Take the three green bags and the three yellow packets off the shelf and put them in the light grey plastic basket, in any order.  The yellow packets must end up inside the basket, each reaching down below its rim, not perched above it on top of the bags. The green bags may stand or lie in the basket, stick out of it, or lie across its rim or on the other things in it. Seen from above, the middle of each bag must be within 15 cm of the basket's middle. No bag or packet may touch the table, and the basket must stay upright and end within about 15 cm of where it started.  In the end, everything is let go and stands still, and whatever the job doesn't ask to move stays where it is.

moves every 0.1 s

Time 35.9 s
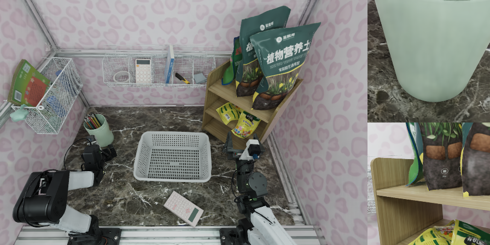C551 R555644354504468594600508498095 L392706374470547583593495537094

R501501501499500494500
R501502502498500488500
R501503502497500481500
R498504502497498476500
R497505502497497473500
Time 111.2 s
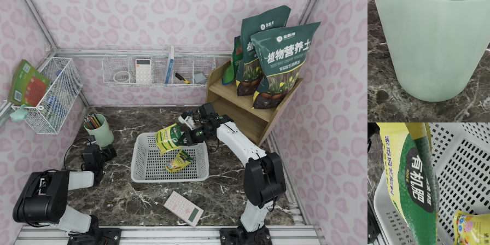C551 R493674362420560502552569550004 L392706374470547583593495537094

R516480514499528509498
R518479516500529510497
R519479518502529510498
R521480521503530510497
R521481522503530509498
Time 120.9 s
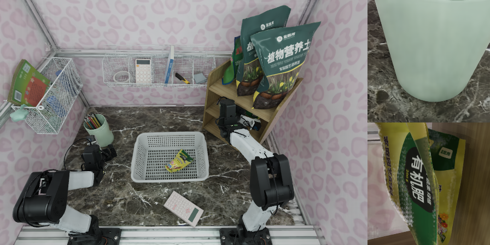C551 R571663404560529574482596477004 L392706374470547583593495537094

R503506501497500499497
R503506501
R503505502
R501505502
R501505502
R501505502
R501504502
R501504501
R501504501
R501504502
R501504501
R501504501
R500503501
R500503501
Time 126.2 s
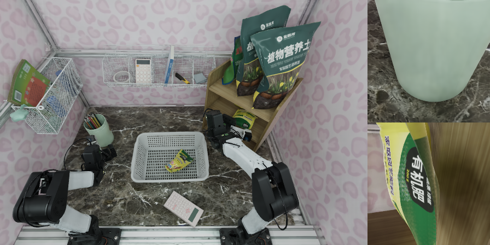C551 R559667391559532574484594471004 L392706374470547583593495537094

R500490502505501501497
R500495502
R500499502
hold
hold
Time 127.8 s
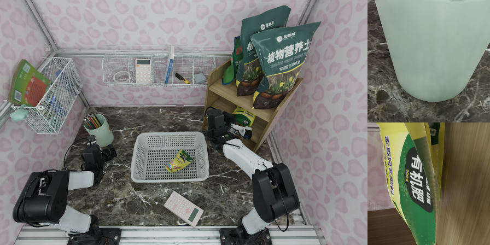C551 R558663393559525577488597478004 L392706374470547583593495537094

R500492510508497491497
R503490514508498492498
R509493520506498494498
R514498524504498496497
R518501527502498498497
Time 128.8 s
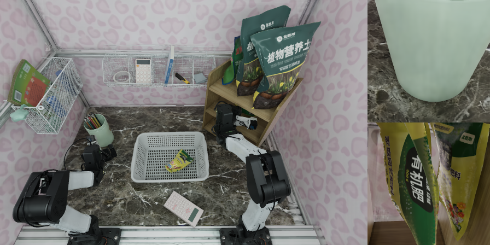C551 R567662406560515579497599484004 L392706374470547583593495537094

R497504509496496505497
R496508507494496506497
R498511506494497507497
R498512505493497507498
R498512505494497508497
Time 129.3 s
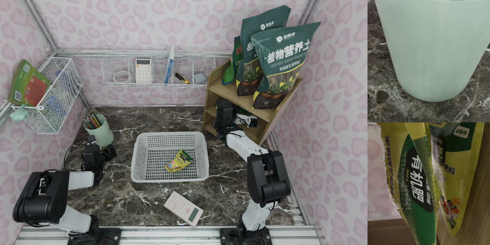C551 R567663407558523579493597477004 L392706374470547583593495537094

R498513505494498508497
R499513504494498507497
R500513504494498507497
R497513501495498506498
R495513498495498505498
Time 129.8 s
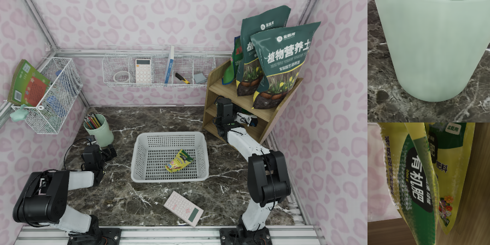C551 R567663408556528577489596473004 L392706374470547583593495537094

R493514495496498504497
R492514493496498504497
R490514491496498503498
R489514488495497503497
R489514487495497503497
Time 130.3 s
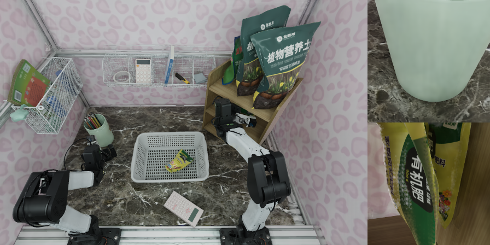C551 R565663407556529578488596474004 L392706374470547583593495537094

R490514486495497503498
R491515486495498502497
R491514486495498502497
R494514488496499502497
R495513488496499502497
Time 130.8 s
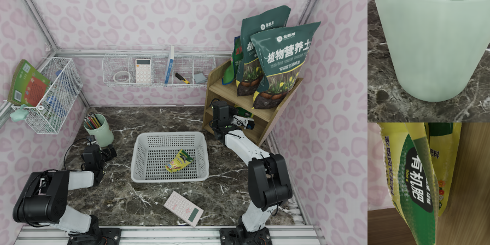C551 R562664404555530578488595472004 L392706374470547583593495537094

R495512488496499502497
R495512489496499502497
R494512488496499502497
R494512487497499502497
R495511488497499503497
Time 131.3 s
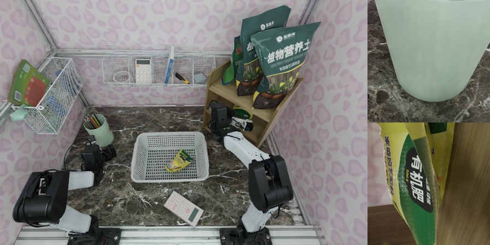C551 R560664401555530578488595471004 L392706374470547583593495537094

R497510491497499503497
R499508494498499503497
R500507495498499503497
R500507495498499502497
R500506495498499502497
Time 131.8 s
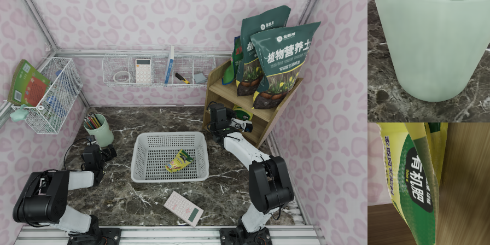C551 R559665400554531578488595471004 L392706374470547583593495537094

R499506496
R499505498
R499503500
hold
hold
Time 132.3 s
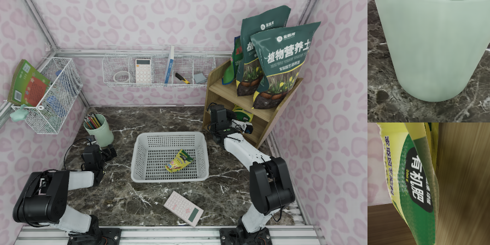C551 R559666399554533578486594469004 L392706374470547583593495537094

hold
hold
hold
hold
hold
R501496501503501498497
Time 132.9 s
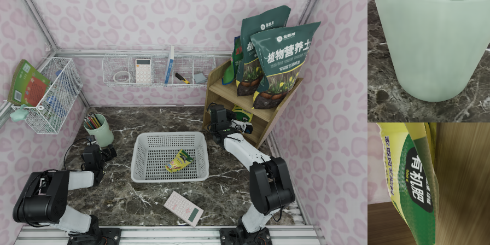C551 R559667399553533578486594469004 L392706374470547583593495537094

R501492502506501496497
R502488503509502494497
R503483503511503493497
R503478504513504492497
R503475505514505492497
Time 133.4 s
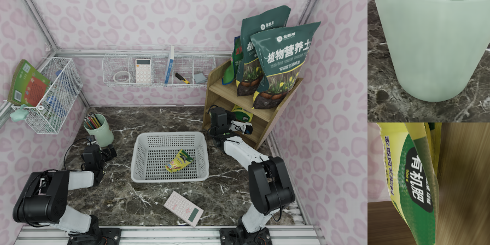C551 R559666400554526580492596475004 L392706374470547583593495537094

R508476510513506493497
R513481516512506494497
R518489520508506495497
R521493524506506496497
R522490525506506497497
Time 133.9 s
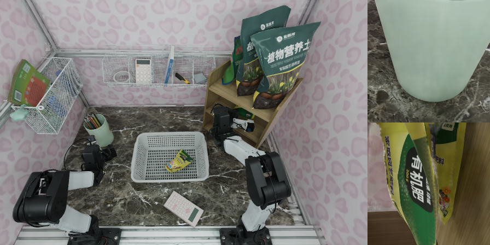C551 R564665405558517579497598481004 L392706374470547583593495537094

R519485527507504498497
R517484528507503499497
R516486528507502499497
R515489527506502499497
R515491526506502498497
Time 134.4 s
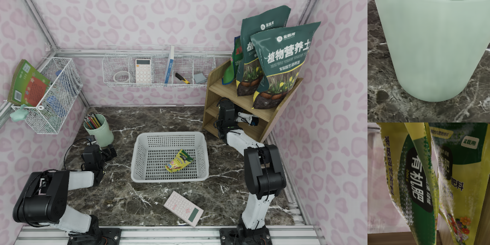C551 R572664413562515577497599484004 L392706374470547583593495537094

R509494520503501500497
R504495514501501502497
R501496509499500504497
R500499507498501505497
R500503506497501505497
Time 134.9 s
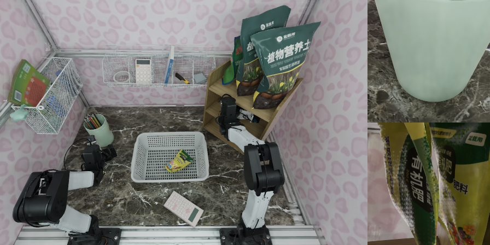C551 R574664416561518577495598481004 L392706374470547583593495537094

R500504505496501506497
R500505505496501506497
R500505504496501506497
R500506503496501506497
R500507503495501505497
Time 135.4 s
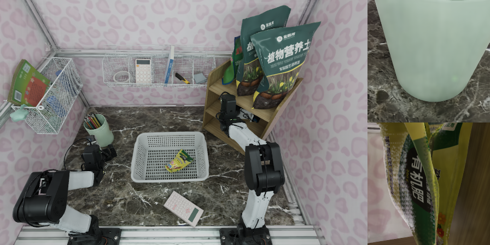C551 R573665416560527576488596475004 L392706374470547583593495537094

R499507501495501505497
R497508499495501504497
R495509497495501503497
R494509494495500502497
R492509492495500501497
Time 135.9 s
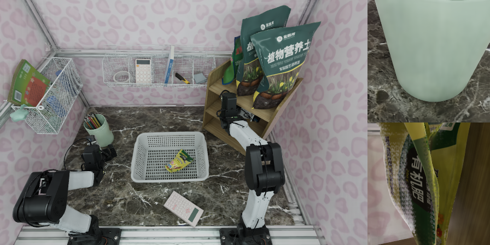C551 R574665416559530575484595475004 L392706374470547583593495537094

R490510490494499501497
R489510488494499501497
R488511487494499501497
R488511487494499500497
R488511488494499500497
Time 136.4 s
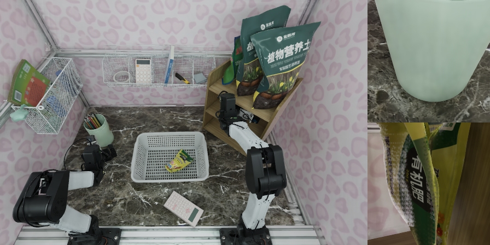C551 R571664413558531575483595474004 L392706374470547583593495537094

R488512488494499500497
R489512487495499500497
R491512489495500500497
R491513490495500500497
R491513491494500499497
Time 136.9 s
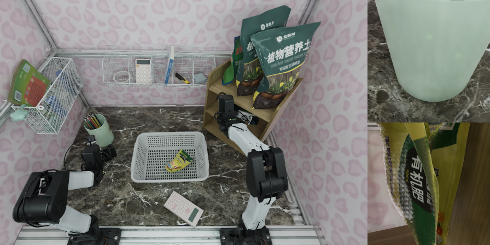C551 R569664411557532576482595473004 L392706374470547583593495537094

R491513491494500499497
R490513489494499499497
R490513488494499499497
R491513489494499499497
R493512492494500499497
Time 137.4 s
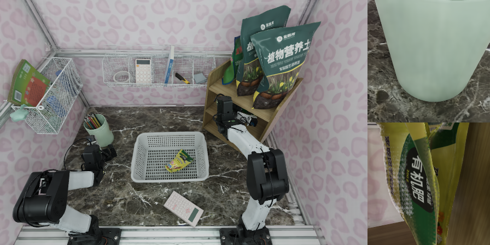C551 R567664409557532576482595473004 L392706374470547583593495537094

R494512494494500499497
R494512494494500499497
R495512494494500499497
R495512494494500499497
R496512495494500499497
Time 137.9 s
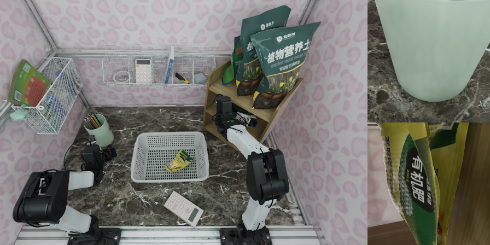C551 R566664408557532576482595473004 L392706374470547583593495537094

R497511496495499499497
R498511497495499500497
R499511499496499500497
R500511499496499500497
R500510499496499500497
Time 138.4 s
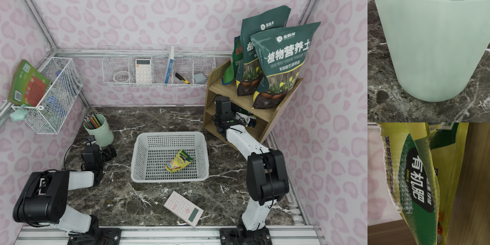C551 R566664408557533575482594472004 L392706374470547583593495537094

R500510499496499499497
R500510499496499499497
R500509499496500499497
R500509499496500499497
R500509499496500499497
R500509499497500499497
R500509499497500499497
R500508499497500499497
R500508499497500499497
R500508499
R500507500
R500507500
R500506500
R500506500
R501506500
R501505500
R500505500
R500505500
R500505500
R501505500
R501505500
R500505500
R500505500
R500505500
R500505500
R498505497498499500497
R495504494
R493505491498498500497
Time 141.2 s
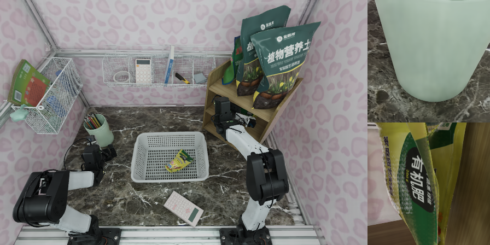C551 R565665407558533575483594471004 L392706374470547583593495537094

R491505488498497500497
R489505487498496501497
R488504487498496501497
R488502489499496500497
R488500491501495500497
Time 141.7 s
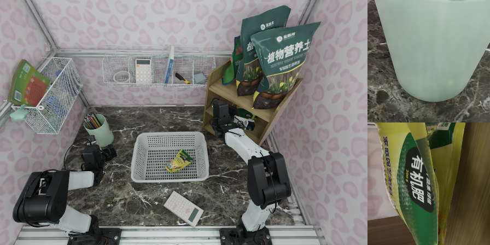C551 R563665403558532575485595471004 L392706374470547583593495537094

R490496493504495498497
R491492496507495497497
R492488498509495496497
R492483499511495496497
R493477500513495496497
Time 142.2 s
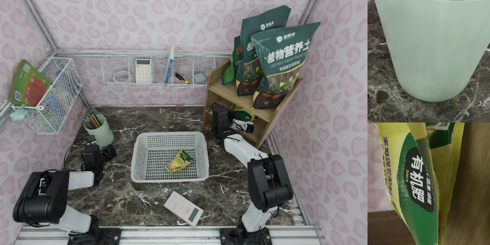C551 R562667401557526578493596473004 L392706374470547583593495537094

R493472500515496496497
R486469494516493497497
R479465487517490499497
R470463478517487501497
R463462475516484503497
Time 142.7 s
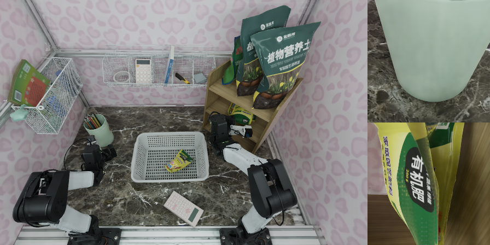C551 R557668395552520583503597475004 L392706374470547583593495537094

R469461482516486505497
R468462483515485507497
R465464483513484508497
R460465479512482509497
R457465477509480510497
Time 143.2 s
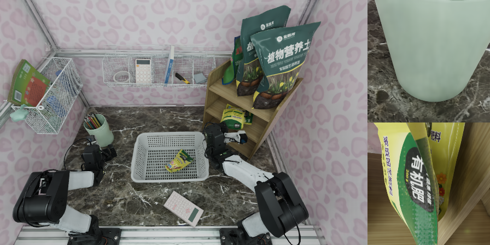C551 R545668386535521591509596474004 L392706374470547583593495537094

R459465476507480511497
R466465480507483512497
R465463480506483513497
R464461480506483514497
R467460483507485514497
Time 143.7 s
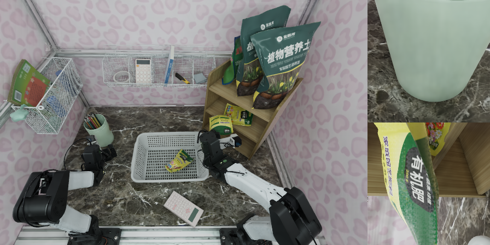C551 R532670375514532594517592465004 L392706374470547583593495537094

R463458484506484515497
R460457485505483516497
R462455488506485517497
R460455487506484517497
R459438492511486519497
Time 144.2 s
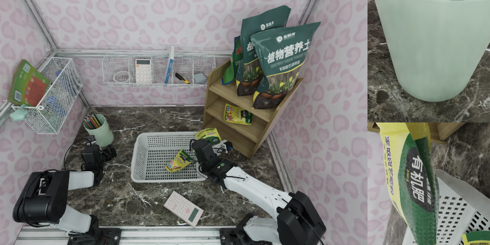C551 R519680364495553584530582450004 L392706374470547583593495537094

R467423503518492521497
R476417512522497523497
R487415519525502523497
R490414522526504523497
R490415522526504523497
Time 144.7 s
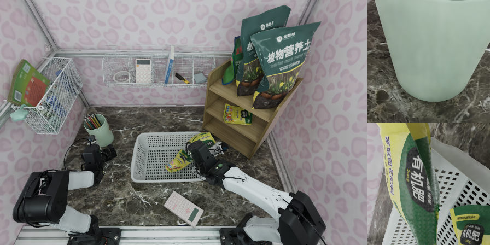C551 R514681360488558580534578448004 L392706374470547583593495537094

R490415522526504523497
R491417522526504523497
R491426520524504521497
R488443516519502517497
R474462507512495513497
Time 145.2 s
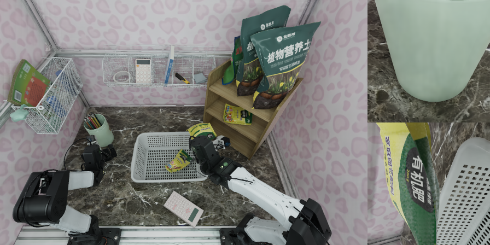C551 R513667363483547587524587458004 L392706374470547583593495537094

R462474498506489509497
R459479495504487508497
R452486492501483507497
R449494490499480505497
R454496492499482505497
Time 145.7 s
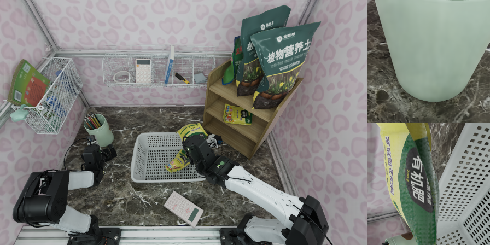C551 R502665358470550581529586458004 L392706374470547583593495537094

R451499490498480504497
R449499489498478503497
R455496492500481504497
R453502490499478503497
R453506489498477503497
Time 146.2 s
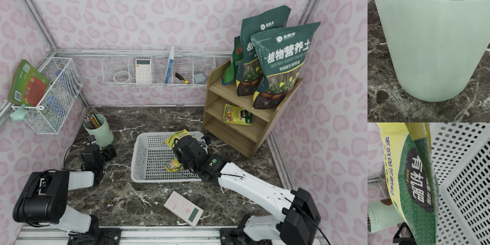C551 R491670352457560568541580455004 L392706374470547583593495537094

R458502493500481504497
R459509494499479503497
R459514495499477503497
R463509499501480504497
R466516502500480503497
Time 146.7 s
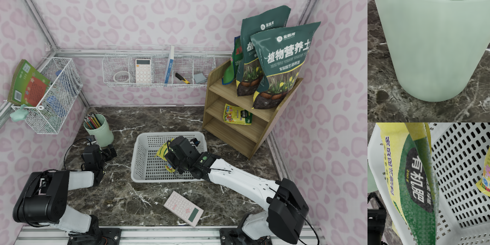C551 R483680347448570550555572457004 L392706374470547583593495537094

R468518505500480503497
R469517507501481504497
R471519507501482505497
R472515507503483506497
R473513508504485507497
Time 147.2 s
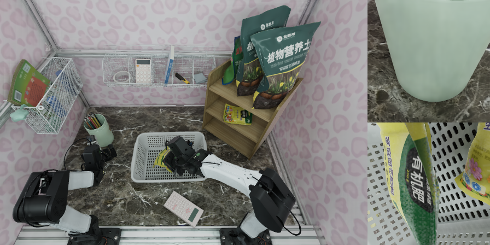C551 R480692346446577534566563460004 L392706374470547583593495537094

R474511510504486508497
R476505510505489508497
R478503510506491509497
R479500509507493510497
R479501510508495510497
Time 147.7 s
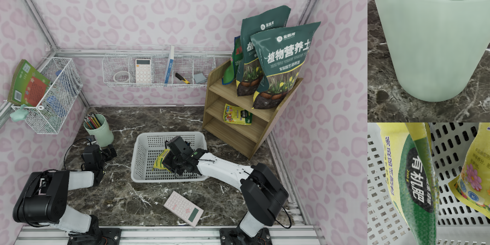C551 R478697347445579528569562463004 L392706374470547583593495537094

R481504509507495509497
R483508508506496508497
R485509508506496508497
R485509507505496508497
R486508506505496507497
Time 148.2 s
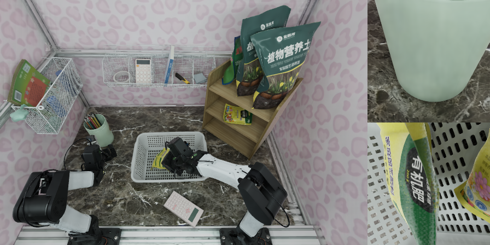C551 R477698348443576530568565465004 L392706374470547583593495537094

R486507505504496506497
R488507504503496506497
R489506504503496505497
R489506503503496505497
R488506503503496505497
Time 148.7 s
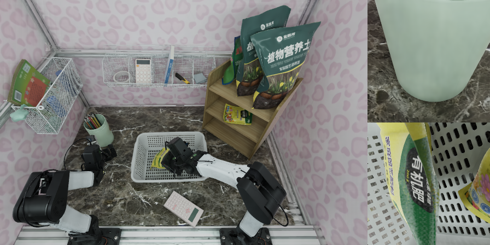C551 R476699349441575530567566467004 L392706374470547583593495537094

R490506503503497505498
R493505503502498504497
R496503501
R498502501
hold
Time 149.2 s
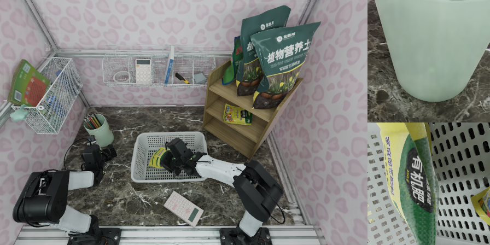C551 R474700349437572531565570470004 L392706374470547583593495537094

hold
hold
hold
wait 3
R501501499500500499540
R501501499500500499540
